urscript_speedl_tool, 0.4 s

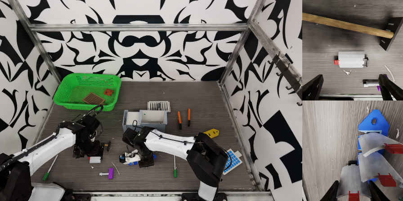R -18 829 276, 1 100 -1, -17 1 98, 44. L -278 824 304, 1 100 -1, 100 -1 3, 87. Camera 884, 1 79 62, 100 -1 0

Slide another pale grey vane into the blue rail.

speedl(in_tool([-0.001, -0.001, 0.001, 0.00, 0.00, 0.00]), a=5) # right
rq_move(255) # right
speedl(in_tool([0.000, 0.000, 0.000, 0.00, 0.00, 0.00]), a=5) # left
rq_move(6) # left
